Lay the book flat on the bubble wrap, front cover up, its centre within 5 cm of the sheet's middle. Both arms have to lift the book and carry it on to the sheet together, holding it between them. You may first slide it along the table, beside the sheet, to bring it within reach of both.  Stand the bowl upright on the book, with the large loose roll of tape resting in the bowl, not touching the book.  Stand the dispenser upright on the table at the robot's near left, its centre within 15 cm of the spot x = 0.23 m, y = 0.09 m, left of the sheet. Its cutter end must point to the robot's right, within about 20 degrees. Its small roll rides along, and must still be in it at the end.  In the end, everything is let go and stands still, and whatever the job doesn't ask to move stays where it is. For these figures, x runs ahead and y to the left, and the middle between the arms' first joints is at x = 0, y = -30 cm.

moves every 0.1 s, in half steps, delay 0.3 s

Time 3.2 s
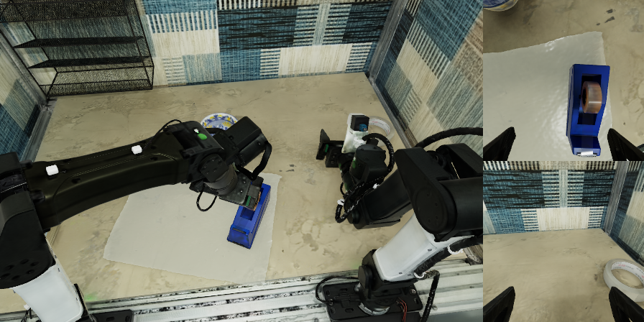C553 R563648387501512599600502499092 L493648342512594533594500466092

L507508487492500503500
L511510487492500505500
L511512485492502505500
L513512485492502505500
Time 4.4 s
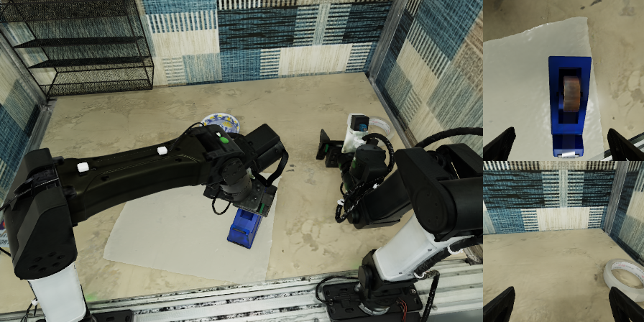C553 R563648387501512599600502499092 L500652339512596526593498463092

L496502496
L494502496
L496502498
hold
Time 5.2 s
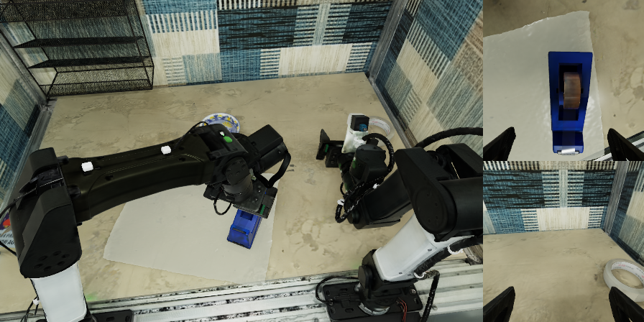C553 R563648387501512599600502499092 L500652338510597524593500463092

L522570520
L524586522
L517584517
L513574515
L509546513504500494500
L505524510504500494500
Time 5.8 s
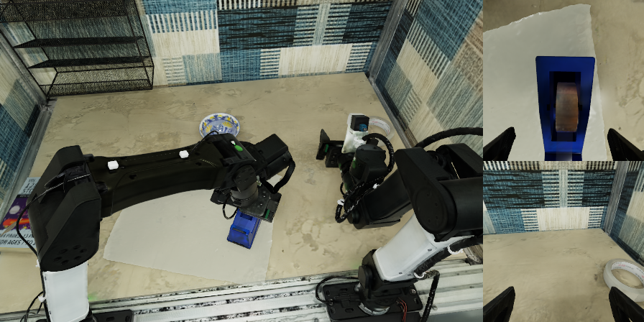C553 R563648387501512599600502499092 L502662339509597523593501463092

L503510508504500496460
L501506508502500498460
L498506506502500500460
L500508504500500498460
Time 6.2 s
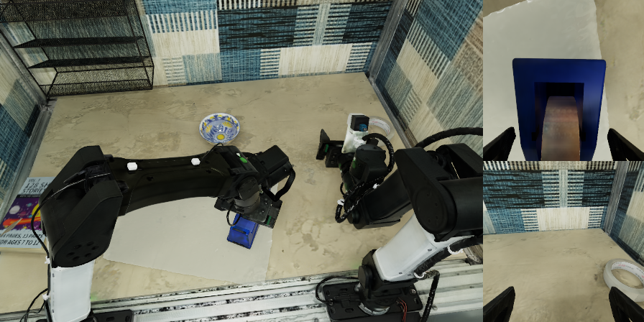C553 R563648387501512599600502499092 L504669340510597524593500463083

L500506502500500498460
L502506502500500498460
L502494502
L500480500
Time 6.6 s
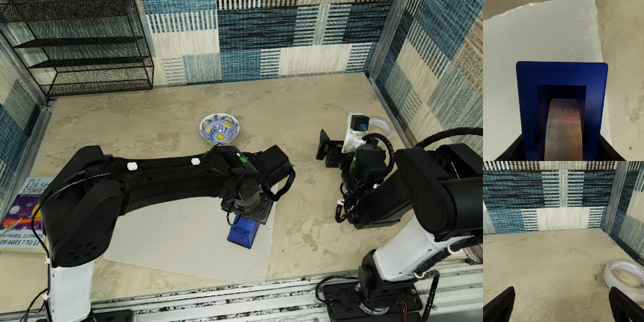C553 R563648387501512599600502499092 L504669340509596525593500463056

L500456500
L500432500
L500416502
L502402504
L507412511506500495490
L507426513509500493490
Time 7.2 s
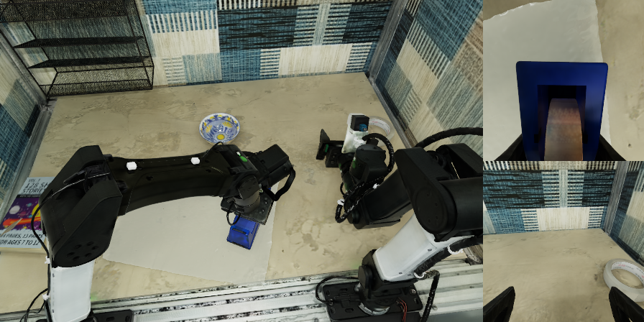C553 R563648387501512599600502499092 L503668339508597522593501463056

L505438512509500493490
L505444512509500493490
L507444515511498491490
L509442517511498489490
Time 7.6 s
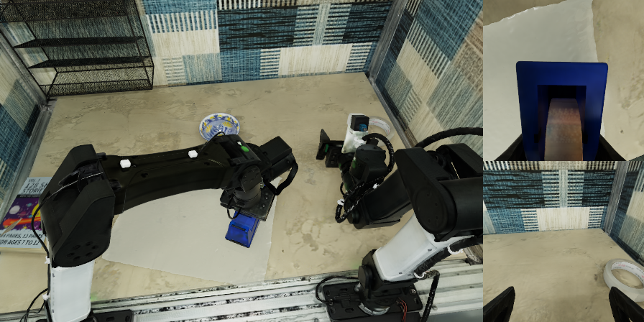C553 R563648387501512599600502499092 L503663339506598520593501463056

L511446517513498489490
L507452515511500491490
L503460510509500493490
L499474508506498496490
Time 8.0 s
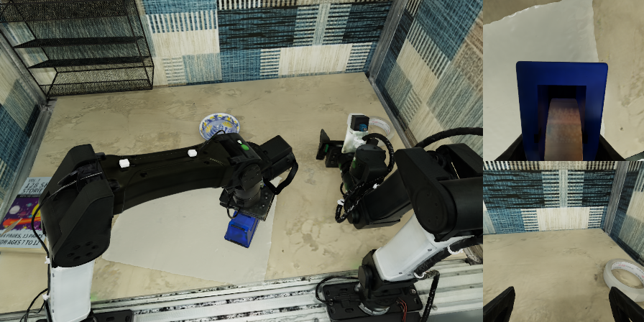C553 R563648387501512599600502499092 L503661339507598520593501463056

L498490506
L498504504
L498508502
L500508502
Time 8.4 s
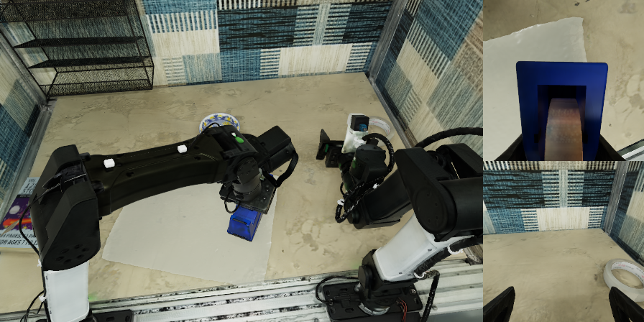C553 R563648387501512599600502499092 L504655340511597524593498463056

L500506500
L500508500
L502506500
L500506500
L502506500
L500506500
L500506500
L484506499500492500490
L466506497500484500490
L438506493500472500490
L415496489500462500490
L404484490500456498490
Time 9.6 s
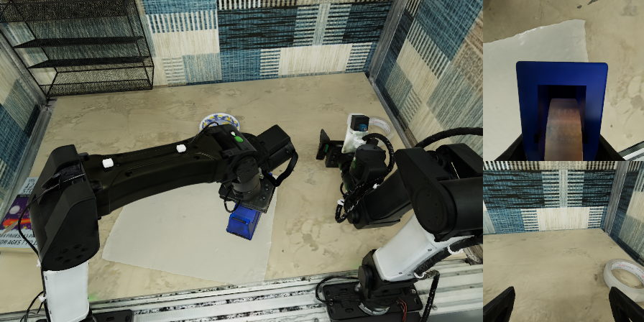C553 R563648387501512599600502499092 L503656340510597524593499464056

L406478492502454496490
L406484490502452496490
L403494486500452498490
L403498482498452500490
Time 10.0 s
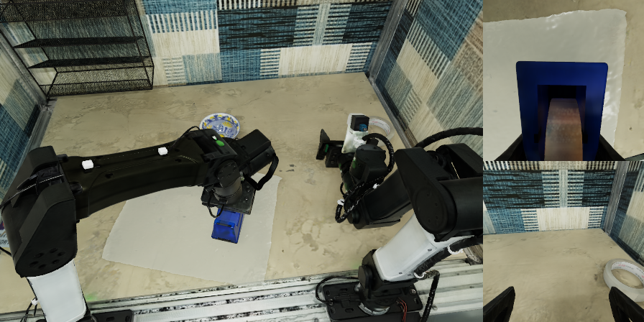C553 R563648387501512599600502499092 L490656340505597524599499483056

L403500480498452502490
L403500478498452502490
L400502474498452504490
L396504472496452504490
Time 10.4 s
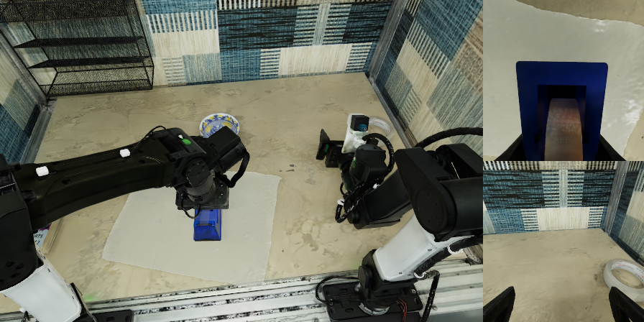C553 R563648387501512599600502499092 L477655339501597525600498504056

L396504470496452506490
L396506466496452506490
L397508464496452506490
L397510460494452505490
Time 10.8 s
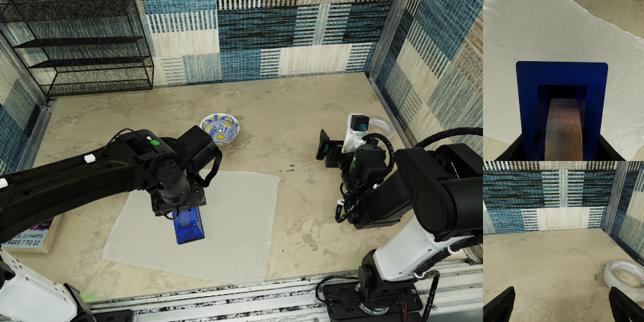C553 R563648387501512599600502499092 L462654337496597525595496530056

L397510458491452507490
L399512456491454507490
L399512454491454507490
L400514450489454507490
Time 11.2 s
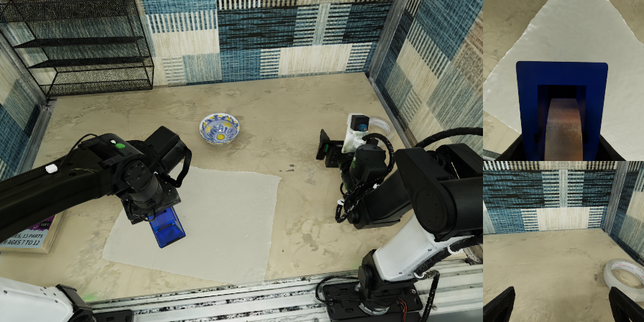C553 R563648387501512599600502499092 L450653334493597524587494550056

L400514446489454507490
L402516444487456507490
L405516440487458507490
L409516438485458507490
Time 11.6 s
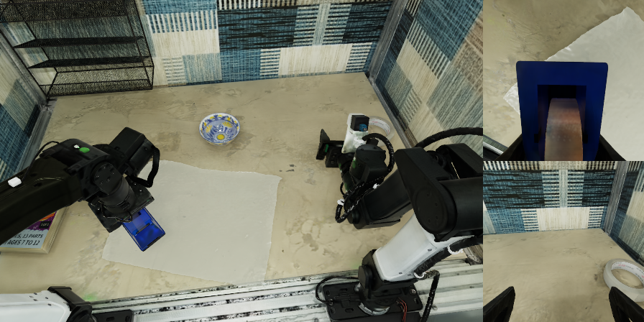C553 R563648387501512599600502499092 L435653331488597522572493569056

L411518435485458507490
L413520433484458505490
L415520431484460505490
L419520431484462503490
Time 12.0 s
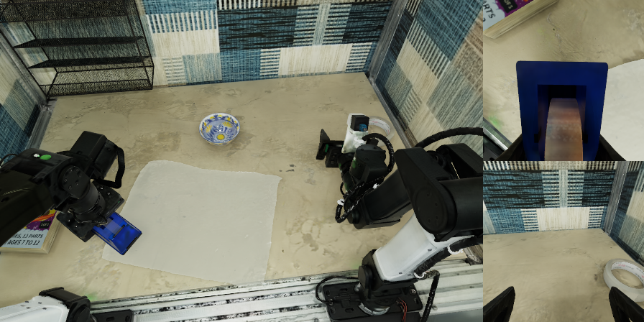C553 R563648387501512599600502499092 L421652326483597519553493585056

L425520430484466501490
L430520428482468501490
L439520433482472499490
L462520447482482497490
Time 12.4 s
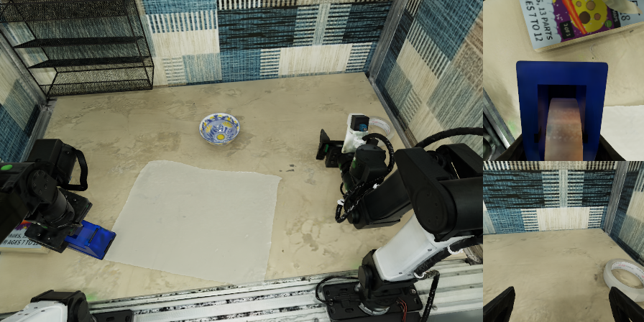C553 R563648387501512599600502499092 L406652319478596514528493596056

L472520454484488495490
L479520458487490493490
L481520460487490493490
L487520465489492493490
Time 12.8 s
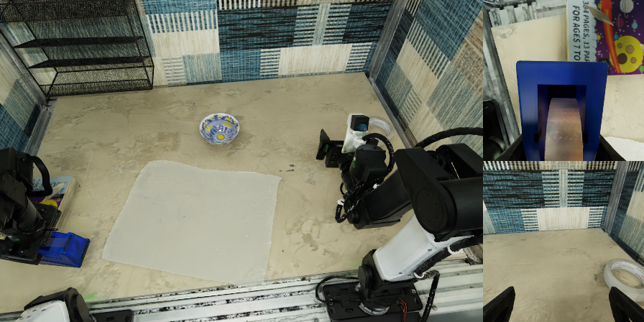C553 R563648387501512599600502499092 L395653312474596507508495600056

L492520471489496493490
L500520478491500491490
L501520482491500491490
L501520484493500491490
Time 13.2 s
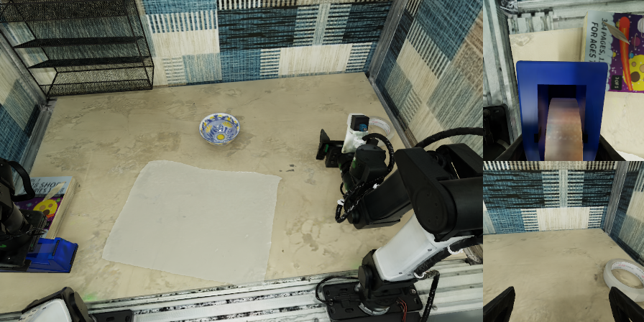C553 R563648387501512599600502499092 L389653308473596503500496600056

L499520482493498491490
L497520482493496491490
L501520484493498491490
L507520489493500491490
